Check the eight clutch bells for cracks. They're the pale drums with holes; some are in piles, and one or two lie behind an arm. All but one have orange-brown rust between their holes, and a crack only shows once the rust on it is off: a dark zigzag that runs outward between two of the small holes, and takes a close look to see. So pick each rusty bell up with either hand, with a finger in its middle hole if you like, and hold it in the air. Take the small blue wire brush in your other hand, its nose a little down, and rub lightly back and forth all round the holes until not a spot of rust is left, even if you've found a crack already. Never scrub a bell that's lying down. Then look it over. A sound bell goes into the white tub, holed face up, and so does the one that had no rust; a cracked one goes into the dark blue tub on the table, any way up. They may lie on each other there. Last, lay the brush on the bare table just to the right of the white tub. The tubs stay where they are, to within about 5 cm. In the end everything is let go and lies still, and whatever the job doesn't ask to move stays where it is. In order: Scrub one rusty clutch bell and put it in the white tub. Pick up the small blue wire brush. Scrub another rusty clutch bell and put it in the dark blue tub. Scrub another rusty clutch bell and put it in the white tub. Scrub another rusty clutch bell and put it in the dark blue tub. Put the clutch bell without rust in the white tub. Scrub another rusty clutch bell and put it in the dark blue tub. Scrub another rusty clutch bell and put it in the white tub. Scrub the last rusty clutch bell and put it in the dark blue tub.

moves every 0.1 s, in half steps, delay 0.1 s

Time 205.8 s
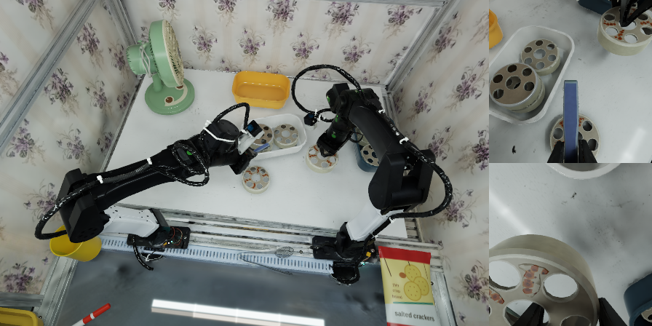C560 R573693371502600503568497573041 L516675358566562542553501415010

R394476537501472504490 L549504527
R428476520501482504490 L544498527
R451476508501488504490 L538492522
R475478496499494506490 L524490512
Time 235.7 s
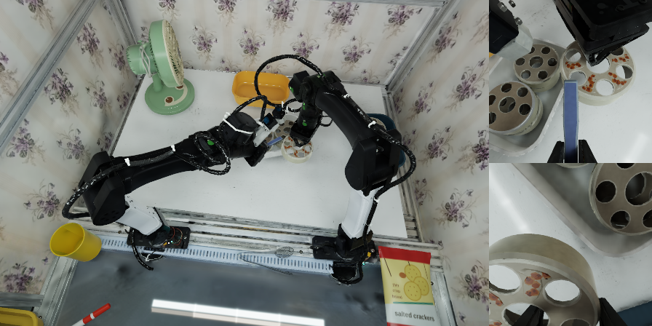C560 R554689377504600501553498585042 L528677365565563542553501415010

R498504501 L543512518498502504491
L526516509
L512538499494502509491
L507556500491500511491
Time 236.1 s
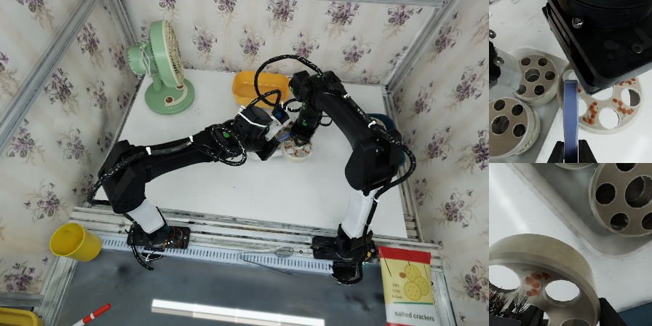C560 R554689378504600501551497586042 L535678369565564541553501415010

L496552508491498511491
L485544513494496509491
L471540514493492510491
L464538516493492510491
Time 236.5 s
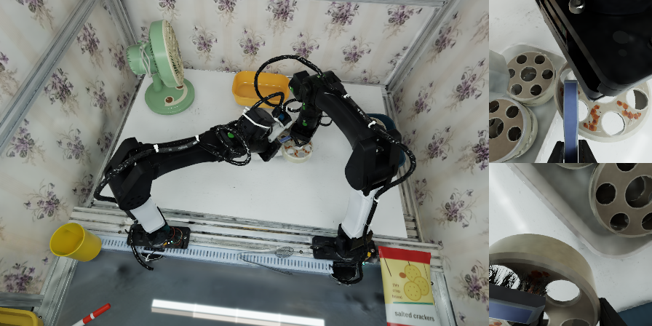C560 R554689378504600501551497586042 L536681370564565540553501415010

L469512505496494505491
L479486491500498500491
L494494475500504503491
L504504465498506504491
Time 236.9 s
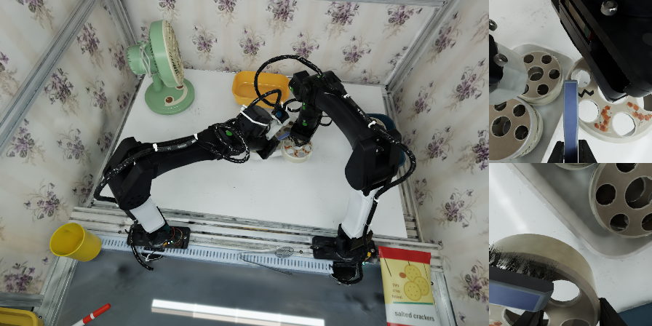C560 R554689378503600501551497586042 L535680372564565542554501416010

L496532478494502509491
L485554493491498514491
L468552511491492514491
L460550516491490511491
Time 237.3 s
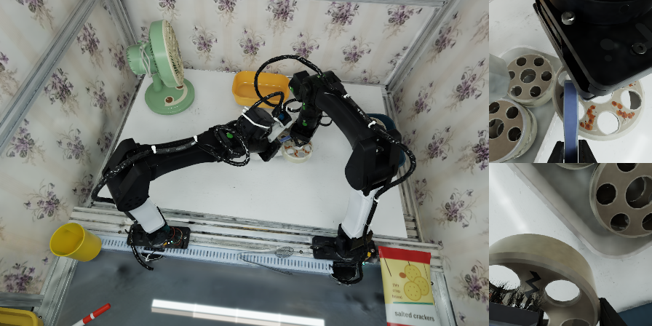C560 R554689378503600501551497586042 L536680370565565540552501415010

L459532515494490509491
L465516506496494505491
L469496495500496503491
L471474491503496498491
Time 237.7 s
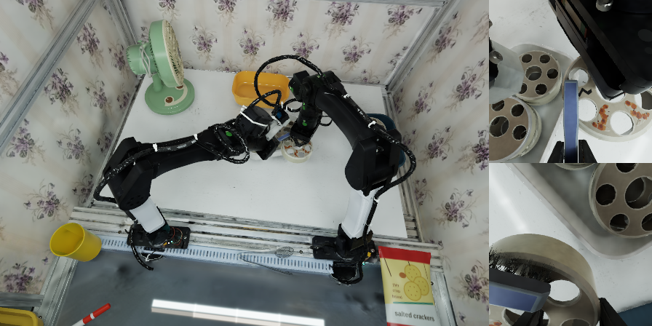C560 R554689378503600501551497586042 L535681372564565541554500416010

R505502496499518498490 L479476464503502498491
R508502494499534498490 L486490439500510500491
R510502493497536500490 L495516442496510505491
R508500494500532500490 L504534455494508509491
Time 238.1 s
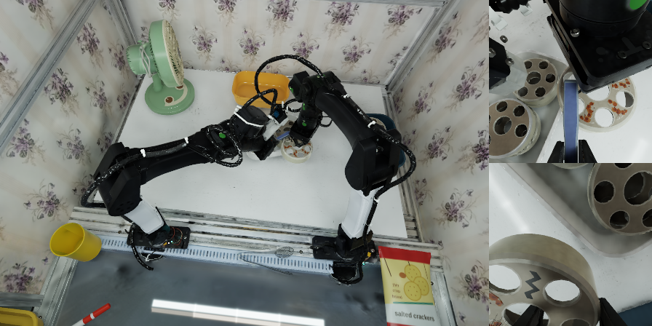C560 R554690377504600500556498583042 L533675368567562542553501415010

R504496502503524500490 L508548470491508511491
R500494507507518503490 L507566475488508514491
R498490511508512504490 L497568475488506514491
R498490511508508504490 L482560476487504512491
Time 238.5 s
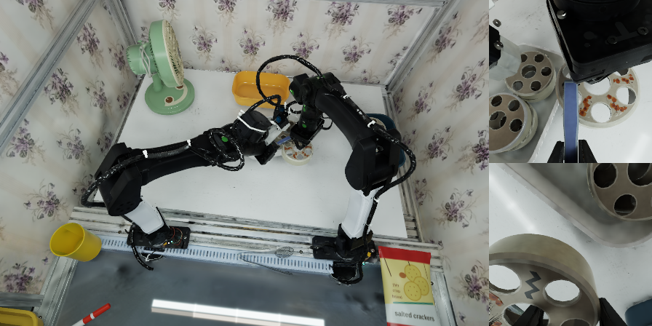C560 R555691375505600496564499577042 L534679366565565541552502414010

R499490508507506503490 L468544479491500509491
R501490504506506501490 L459530485495498506491
R501490504506504501490 L468502483498500501491
R501490504 L482476486500500497491
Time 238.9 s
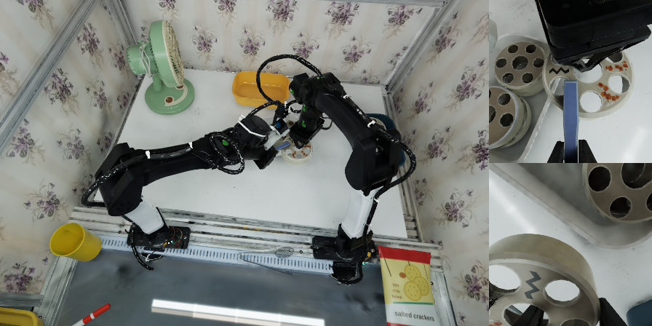C560 R555691376505600498566499575042 L533682364565566538550501413010

R501490502 L504484492500502500491
R503490500 L521500495497504502491
R502492499 L509526499494502509491
R502494499 L491558494491500514491
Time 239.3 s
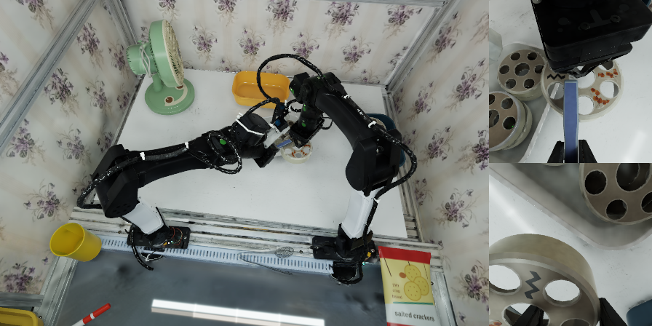C560 R554690377504600499566498575042 L534678364567564539549501413010

L466558490491496514491
L452546488492494513491
L457524489495496506491
L461514486496496505491
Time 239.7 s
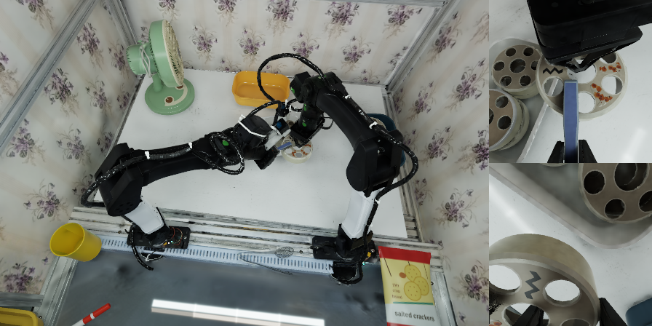C560 R555690377504600500566497575042 L534681363566565538549501413010

L469492491498496501491
L475472493502498496491
R507500493500530500490 L470476482
R512500486500560500490 L463488470502500499491
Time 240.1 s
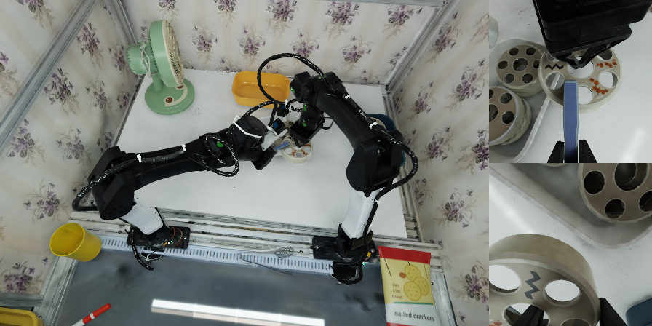C560 R555690377504600500567497574042 L532678362567563539549501413010

R515502479500586500490 L462504454498504501491
R515502479500600500490 L463520445496506505491
R509502489500576500490 L472522458496504505491
R503504498501548502490 L480524475495502506491
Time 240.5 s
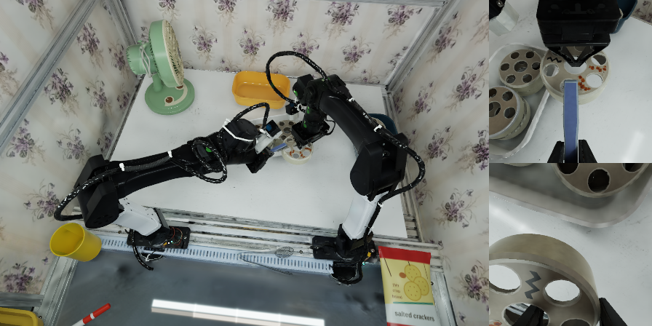C560 R556689373504600498589497546042 L528674357570560538547501412010

R501504502501524502490 L481524491495498506491
R501504502501512502490 L483524493496498508491
R500504503501508502490 L483524493496498508491
R500504503 L483524493496498508491
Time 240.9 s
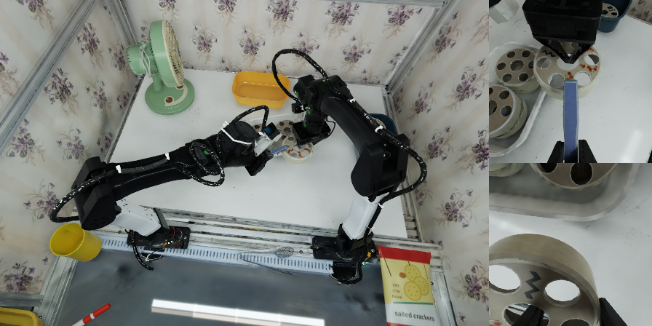C560 R557689373504600497594497533042 L528675355571560538546501411010

R500504503 L484520494496498505491
R498502504 L489512495
R498500504 L494502499
hold
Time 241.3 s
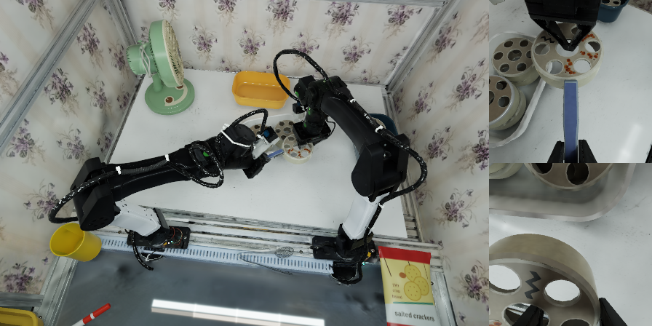C560 R557690373504600497595497531042 L526678354569563537546501411010

hold
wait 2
L528500519498500501491
L555500539497498502491
L562506542
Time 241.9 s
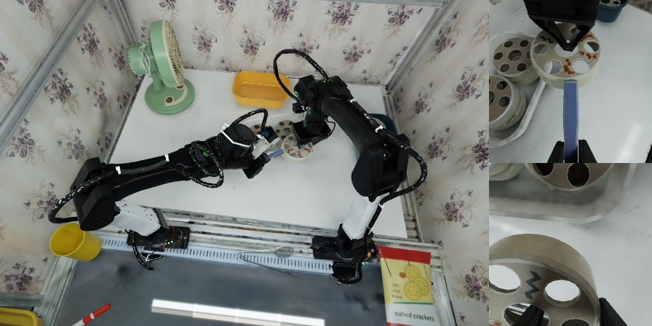C560 R557690373504600498595497530042 L527678355569563536546501411010

L553510536498498504491
L528526522497498507491
L521534515496500508491
L504534505496500508491
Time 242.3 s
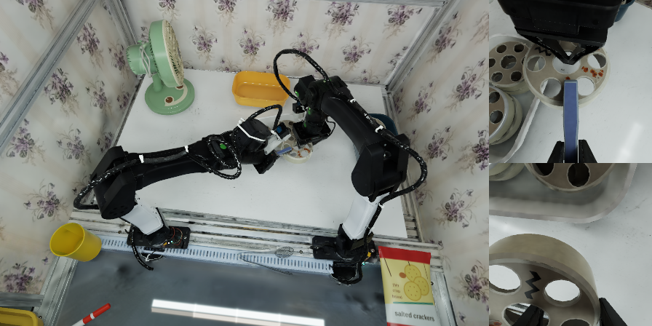C560 R557690373504600498595497530042 L534681359566566535546501411010

L490534497496500508491
L477534489494500509491
L468534483494500509491
L477508489498500504491
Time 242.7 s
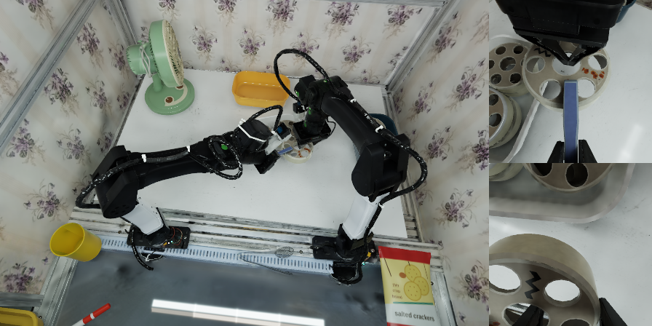C560 R557690373504600498595497530042 L534681359567565536546501411010

L490480497502500499491
L510488510500498500491
L527498520500498503491
L521516515496500505491
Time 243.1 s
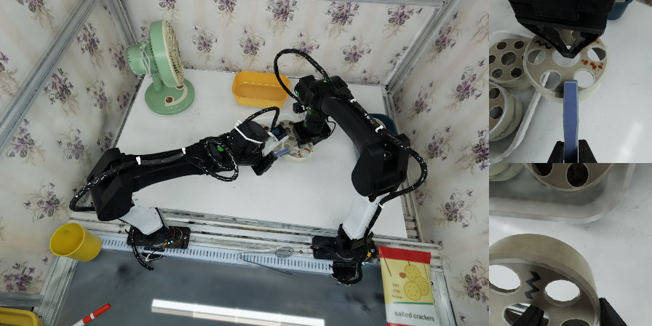C560 R557690373503600497595498530042 L532681358567566535546501411010

L507540507494500509491
L483538493494500509491
L469532485496500508491
L469522485497500507491
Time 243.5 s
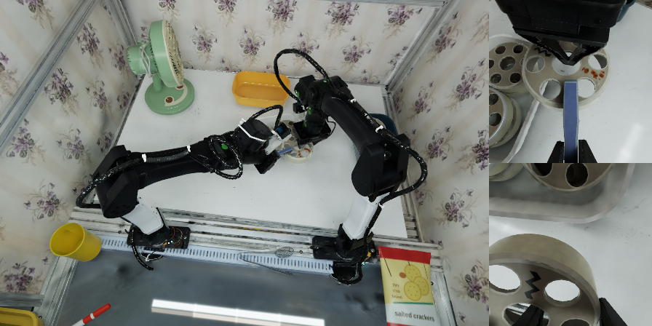C560 R557690373504600498595497530042 L534682359567565535546501411010

L473512487497498507491
L485490496500498500491
L492470499502500496491
R502500489500536500490 L503470500
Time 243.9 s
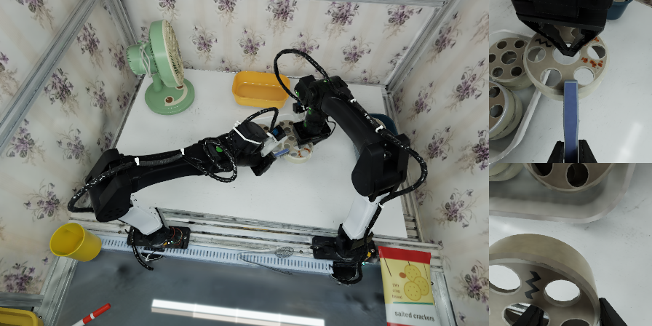C560 R557690373503600498595497530042 L531681357567565536546501411010

R502500479500574500490 L516478501
R502500469500606500490 L522486504502502499491
R500504463499624498490 L528488505
R495508469499606498490 L527502507
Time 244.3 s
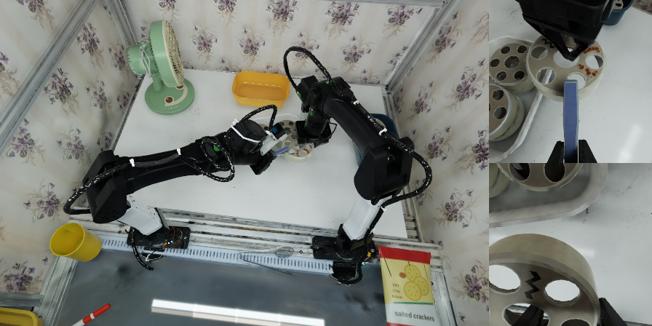C560 R557688371502600498600498500042 L531678357568564536546501411010

R495512479497584500490 L527512510498502504491
R496514488499554498490 L523530511496502508491
R500512493499532498490 L520540510494500509491
R500510497500518497490 L507540500494502509491
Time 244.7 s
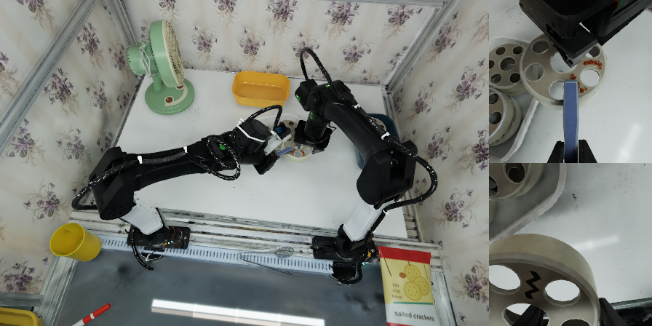C560 R556688368501600496593497463042 L534680358567565535546501411010

R499508498500510497490 L496542491495502511491
R499506498502506499490 L484540482494502512491
R499506498 L476540478494502512491
R498506501 L482514481497502507491
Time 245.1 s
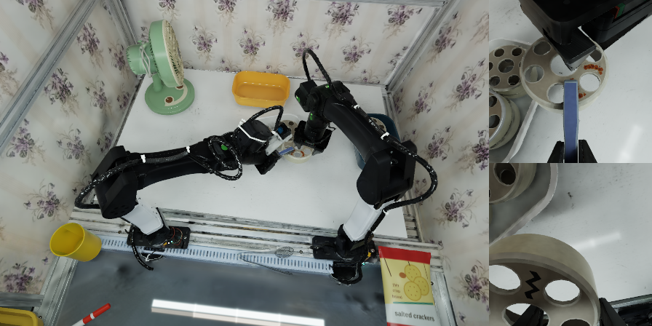C560 R556689368502600495591496458042 L535681358568565535545501411010

R500502503 L490484493500500500491
R501500504 L506490508
R504502502 L518500519500498503491
R504504502 L514520512497500507491
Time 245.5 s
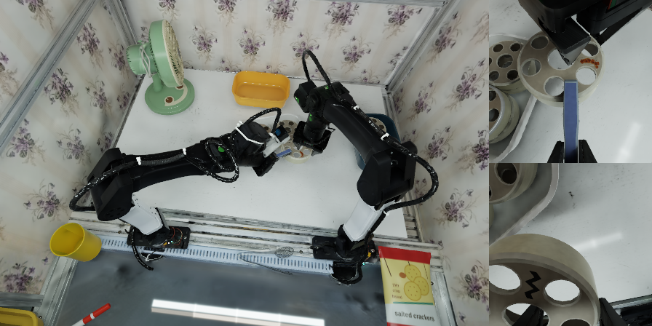C560 R556689368501600496590497457042 L533681357567565535545501411010

R504504499 L508540501494500512491
R503504500 L492538489494502509491
L482536481494502509491
L479526485496502508491
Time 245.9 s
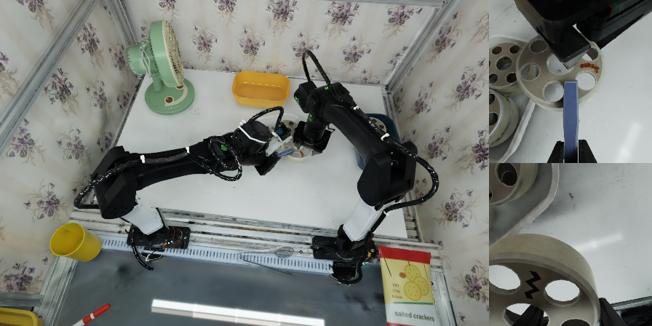C560 R556689368501600496590497457042 L534681358567565535545501411010

L479512485497500507491
L485492489500500503491
L490472493502500496491
R498500494499520498490 L481472491504500495491
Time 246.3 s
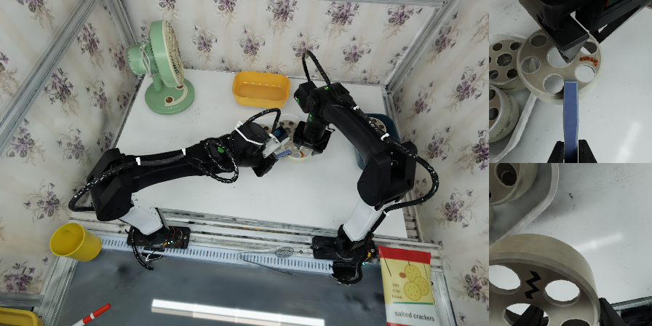C560 R556689368501600496590497457042 L532681356567565535545501411010

R495500489499542498490 L473480490504500495491
R492500486499560498490 L466494490502498499491
R489502481497568500490 L463504492500498500491
R493500483497552500490 L476504498
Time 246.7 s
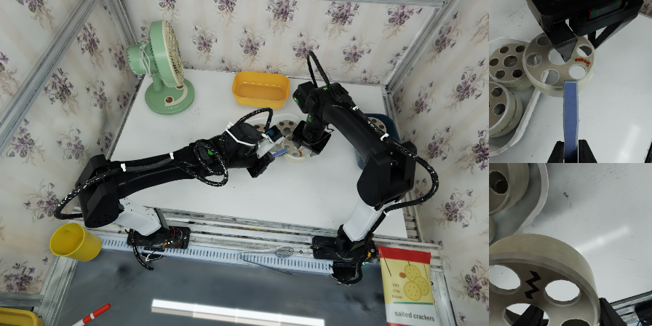C560 R555690368501600496581497442042 L529677354570562536545501411010

R496498488500534500490 L484506502
R499496491500518500490 L495504504
R499496491500510500490 L498504504
R499496491 L498504504
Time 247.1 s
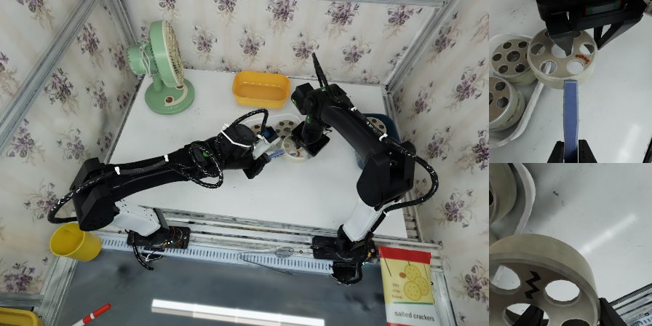C560 R554690367501600495570496429042 L526677353569562536546501411010

R499496491 L498504504
R500496493 L498502504
R499498496 L498502504
hold
